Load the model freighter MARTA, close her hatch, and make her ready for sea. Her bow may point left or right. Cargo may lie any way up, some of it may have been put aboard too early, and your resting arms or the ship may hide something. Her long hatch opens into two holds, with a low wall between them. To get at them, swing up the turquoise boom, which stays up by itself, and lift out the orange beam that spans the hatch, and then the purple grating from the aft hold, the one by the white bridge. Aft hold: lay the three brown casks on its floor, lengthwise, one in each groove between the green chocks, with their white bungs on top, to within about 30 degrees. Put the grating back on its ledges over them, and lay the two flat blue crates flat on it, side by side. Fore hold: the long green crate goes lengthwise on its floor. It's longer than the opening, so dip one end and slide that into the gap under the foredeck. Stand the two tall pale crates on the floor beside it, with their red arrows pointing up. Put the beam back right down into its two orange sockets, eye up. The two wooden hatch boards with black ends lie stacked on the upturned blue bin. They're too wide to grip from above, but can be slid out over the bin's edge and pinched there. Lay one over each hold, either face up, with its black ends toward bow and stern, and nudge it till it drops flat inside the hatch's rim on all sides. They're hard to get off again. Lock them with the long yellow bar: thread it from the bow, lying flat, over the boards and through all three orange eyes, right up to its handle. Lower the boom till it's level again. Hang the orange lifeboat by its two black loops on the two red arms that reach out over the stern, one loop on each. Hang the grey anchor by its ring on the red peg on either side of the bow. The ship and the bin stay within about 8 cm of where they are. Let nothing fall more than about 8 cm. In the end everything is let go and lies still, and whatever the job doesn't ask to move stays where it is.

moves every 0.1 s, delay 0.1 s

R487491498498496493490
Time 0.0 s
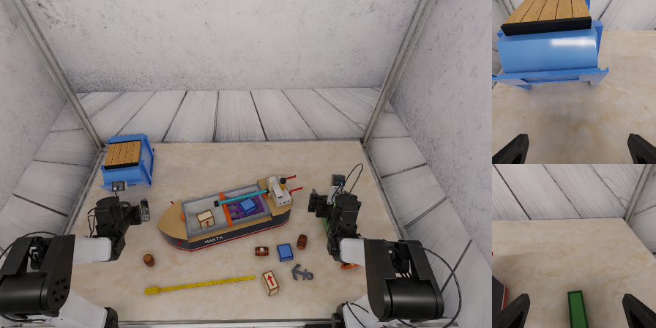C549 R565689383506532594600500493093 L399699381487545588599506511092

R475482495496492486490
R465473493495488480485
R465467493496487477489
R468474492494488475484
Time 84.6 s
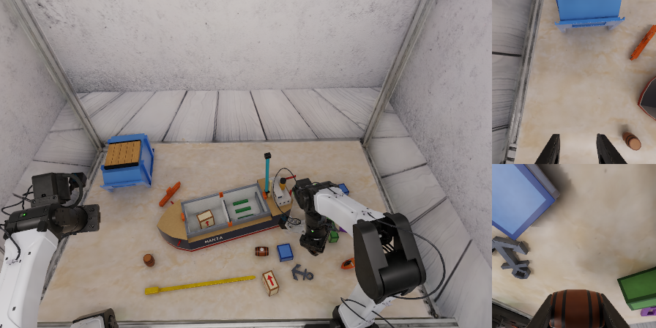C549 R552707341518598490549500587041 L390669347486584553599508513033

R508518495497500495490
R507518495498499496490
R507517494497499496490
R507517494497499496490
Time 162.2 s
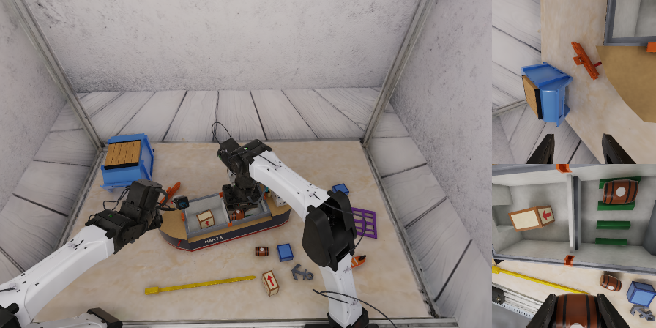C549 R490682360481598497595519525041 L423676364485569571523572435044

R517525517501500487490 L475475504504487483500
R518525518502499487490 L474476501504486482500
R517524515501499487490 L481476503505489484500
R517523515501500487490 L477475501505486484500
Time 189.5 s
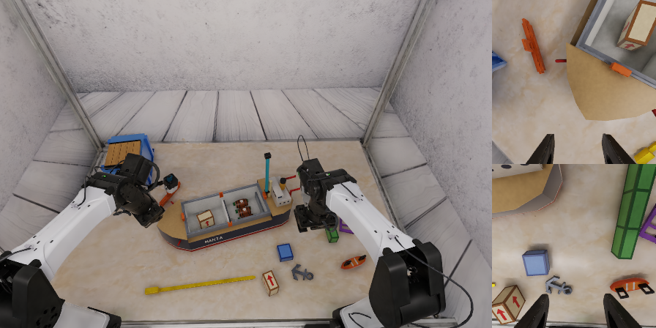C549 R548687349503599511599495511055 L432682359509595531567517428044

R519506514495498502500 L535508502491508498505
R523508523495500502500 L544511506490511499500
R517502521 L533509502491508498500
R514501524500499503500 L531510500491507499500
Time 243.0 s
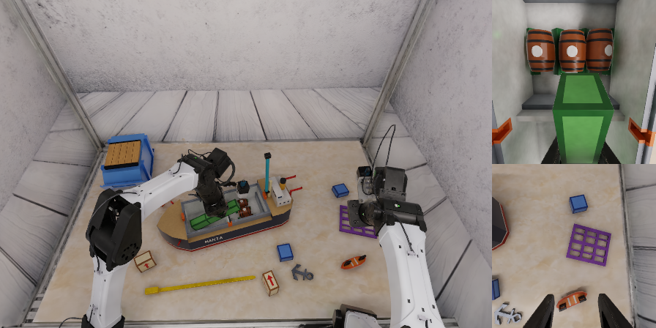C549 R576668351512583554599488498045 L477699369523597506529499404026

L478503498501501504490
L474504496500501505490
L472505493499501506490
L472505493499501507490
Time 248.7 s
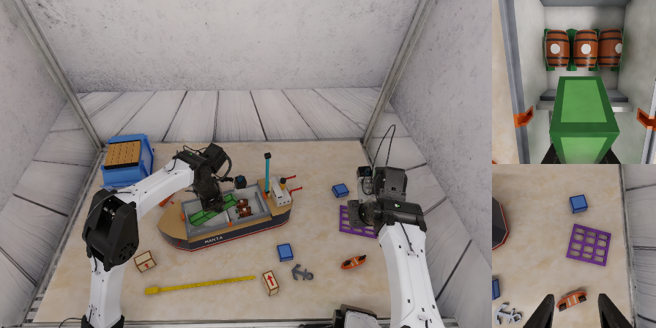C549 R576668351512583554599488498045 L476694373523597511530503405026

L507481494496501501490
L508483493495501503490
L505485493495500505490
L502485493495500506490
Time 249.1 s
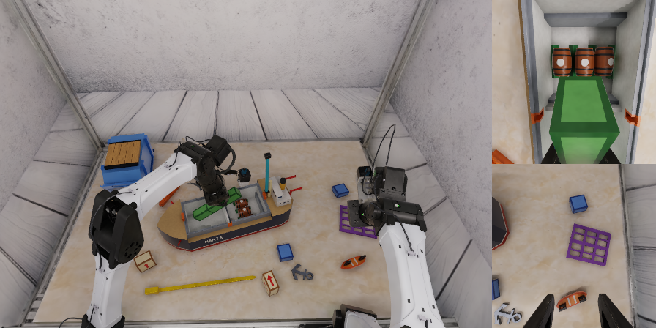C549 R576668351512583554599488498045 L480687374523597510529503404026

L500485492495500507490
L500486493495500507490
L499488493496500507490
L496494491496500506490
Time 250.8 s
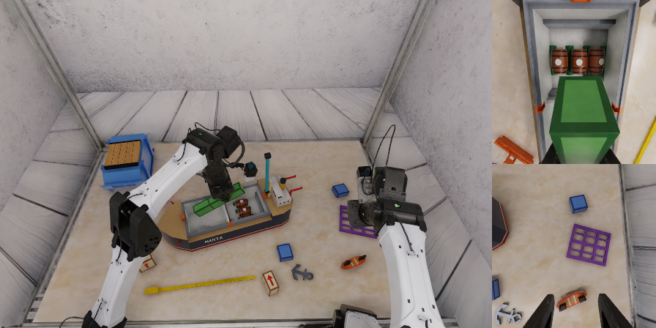C549 R576668351512583554599488498045 L481682372516599506530501405026

L493523500
L491518501503500499490
L492510502505501498490
L494505504507501497490
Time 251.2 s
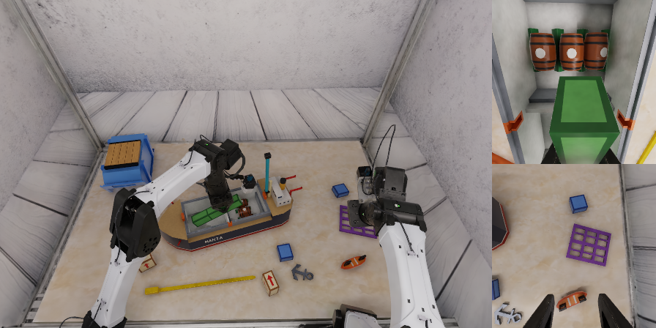C549 R576668351512583554599488498045 L478695369510599498530495405026

L495502506507501497490
L494503505506501497490
L494499505505501498490
L494497504505501498490
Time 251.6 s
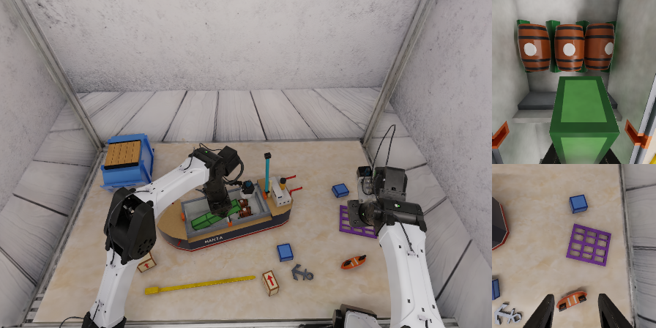C549 R576668351512583554599488498045 L478698369511599501530497405026

L494497504504501499490
L494496504503501499490
L491497503503501500490
L488498503502501501490
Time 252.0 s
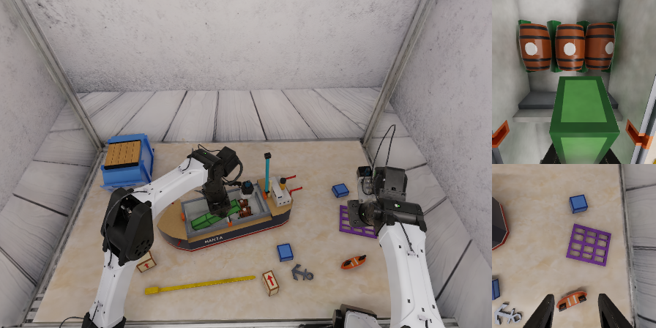C549 R576668351512583554599488498045 L478699369512599501530498405026

L484500501502501503490
L480502500502501504490
L476503498501501505490
L473504497500501506490
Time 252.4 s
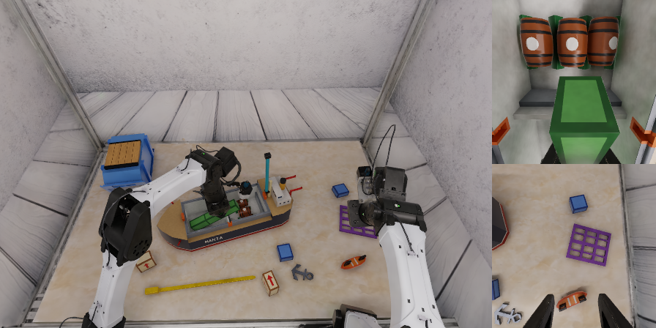C549 R576668351512583554599488498045 L475699369511599502530498405026

L472505496500501507490
L471505494500501507490
L474504494500502507490
L476503494499502507490
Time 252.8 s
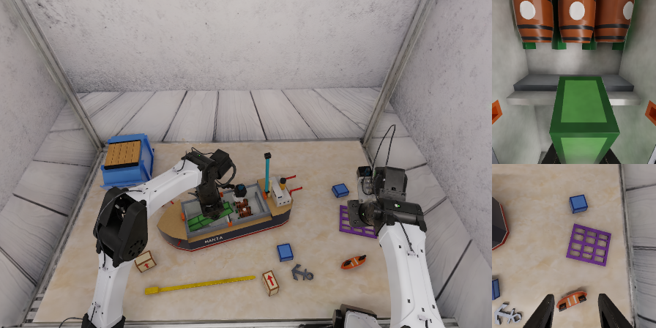C549 R576668351512583554599488498045 L470701368507600501530499405026

L478503495499501506490
L477503493499501507490
L477505493498500509490
L479506493498501510490
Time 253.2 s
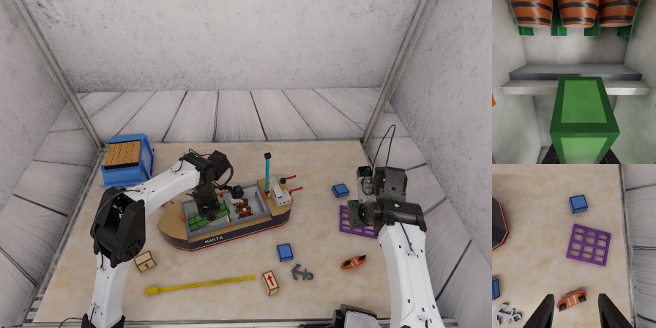C549 R576668351512583554599488498045 L468701367505600501530500405026

L480508493497501512490
L482510492495500513490
L486514494494500515490
L487518495494500517490
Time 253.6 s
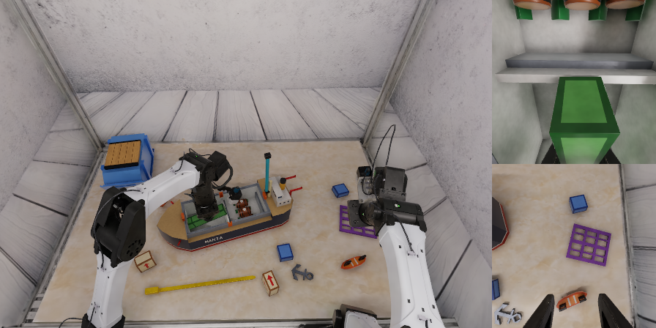C549 R576668351512583554599488498045 L466701367499600500530500405026

L487520495495500516490
L488523496496500516490
L489526496496500515490
L490528497496500516490
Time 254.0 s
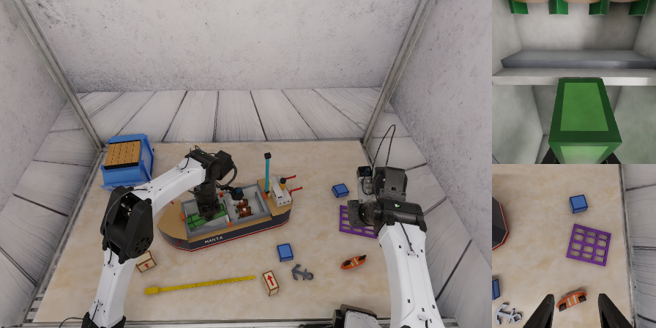C549 R576668351512583554599488498045 L466701367492600497530500405026

L490529497496500514490
L491531497496501514490
L491533496495501514490
L491533496496501513490
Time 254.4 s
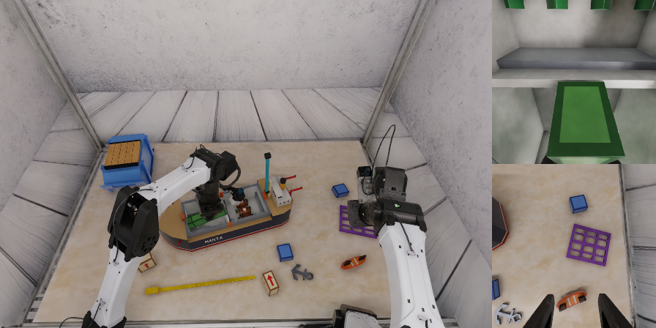C549 R576668351512583554599488498045 L466701367486599496530500405026

L491533496496501512490
L491533496496500510490
L491533496496500509490
L492532496496500509490
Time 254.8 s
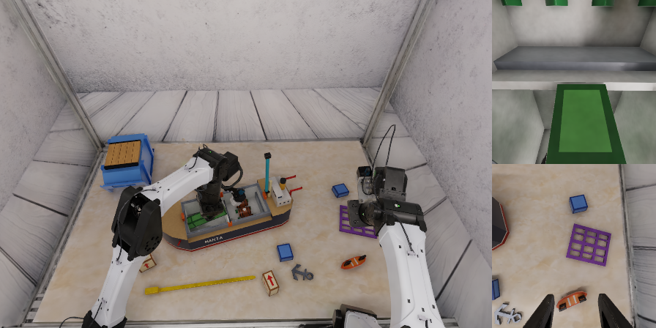C549 R576668351512583554599488498045 L465701367484599496530501404026

L492532497496500509490
L492532497496500509490
L492532497497500508490
L492532497497500508490
L491532497497500508490
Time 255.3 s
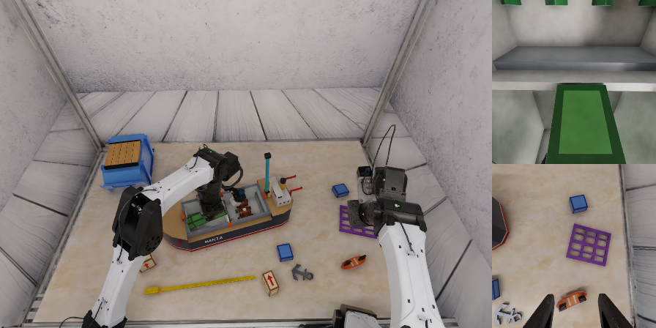C549 R576668351512583554599488498045 L465701367484599495530501405026

L491532496496500509490
L491532496496500509490
L491532496496500509490
L491532497497501508490
L500500500500500500490
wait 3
L501503503502501496490
L503505506504502491490
L496507502504501488490
L491507497503501487490
L496502498502501487490
L502501501501501487490
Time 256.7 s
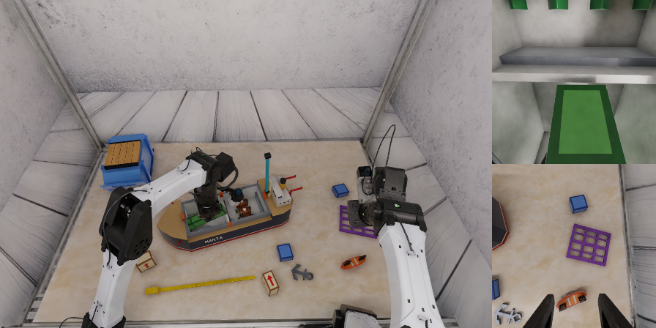C549 R576668351512583554599488498045 L464700367494600502530503405026

L510502504500501489490
L515501503500501490490
L521500505500501489490
L526498507501501487490
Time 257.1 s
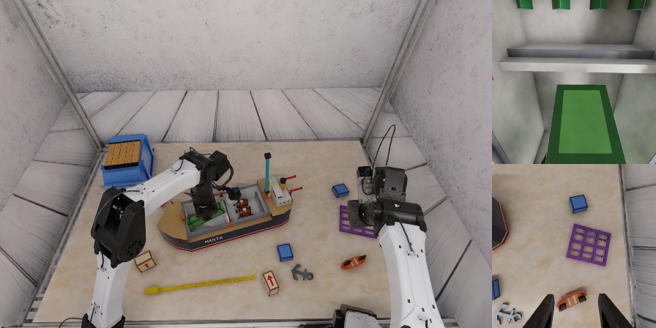C549 R576668351512583554599488498045 L464700367496600501530502405026

L530496509501501486490
L530496509501501487490
L529495509502501489490
L527495507502501490490
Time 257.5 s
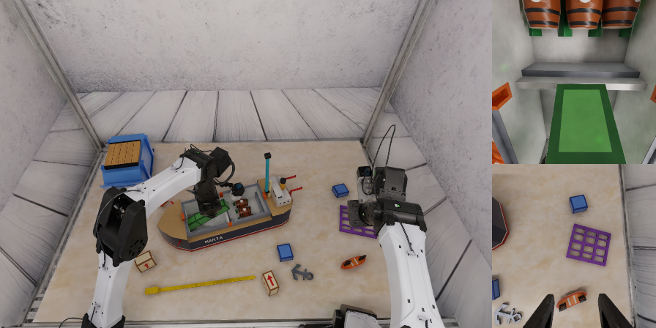C549 R576668351512583554599488498045 L470698369505600502530501405026

L523490504501501492490
L517486502500501494490
L511482500500500496490
L506481497
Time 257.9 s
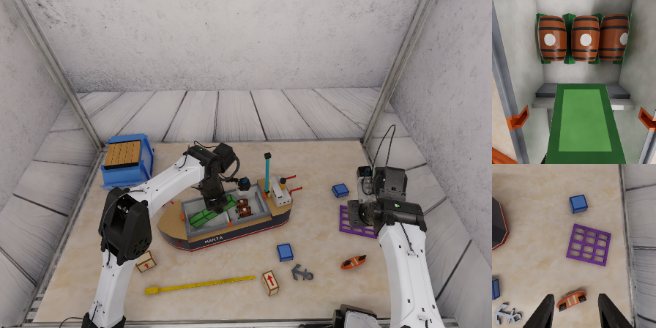C549 R576668351512583554599488498045 L475694372511599506530503405026

L504482494497500501490
L505483494496501502490
L506484493495501504490
L503486491494500506490
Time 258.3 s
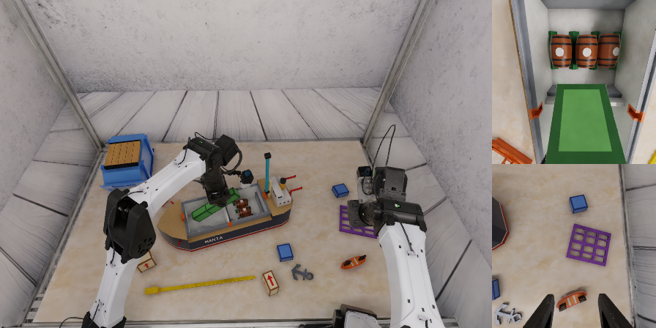C549 R576668351512583554599488498045 L478688374511599506530503405026

L502486492494500507490
L501486493495500508490
L496490490498500506490
L492495487497500506490
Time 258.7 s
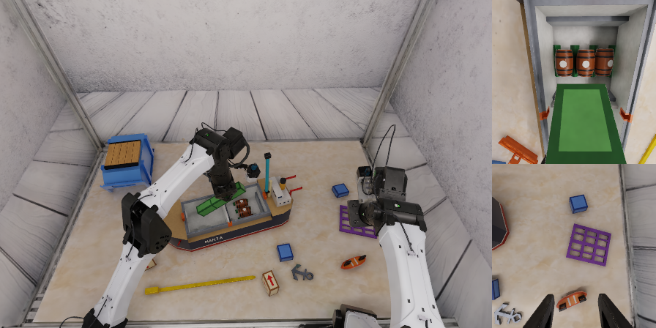C549 R576668351512583554599488498045 L482683375510599507529504404026

L491498488497500505490
L493497492498500504490
L494497494498500503490
L494497494
